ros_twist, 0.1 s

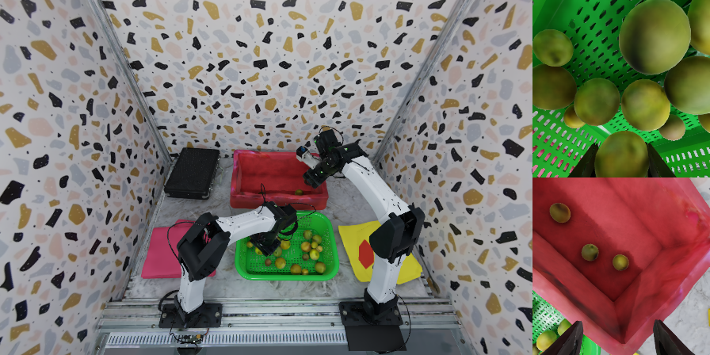R 428 -129 236, 40 18 -90, 68 -72 16, 60. L 212 70 64, -1 19 -98, -66 -74 -14, 41. Camera -121 69 891, 64 -2 -77, -1 -100 2

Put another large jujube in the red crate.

right_twist: {linear: {x: -0.080, y: -0.028, z: -0.004}, angular: {x: -0.11, y: 0.10, z: 0.29}}
right_gripper: {position: 0.061}
left_twist: {linear: {x: 0.026, y: -0.019, z: 0.150}, angular: {x: -0.03, y: -0.08, z: 0.08}}
left_gripper: {position: 0.037}
